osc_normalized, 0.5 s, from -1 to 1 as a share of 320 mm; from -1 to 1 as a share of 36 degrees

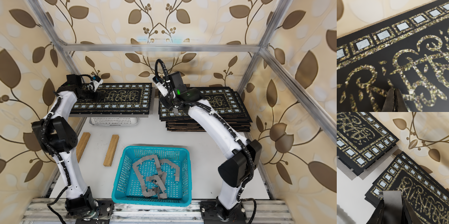R 445 -44 316, 74 29 -61, 58 -74 34, 25. L 580 361 189, 64 -36 -68, -48 -88 1, 0. Camera -56 -58 798, 64 1 -77, 1 -100 -1

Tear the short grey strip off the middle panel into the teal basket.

[-0.001, 0.000, 0.003, 0.005, -0.004, -0.001, 1.00, 0.000, 0.000, 0.000, 0.000, 0.000, 0.000, 1.00]
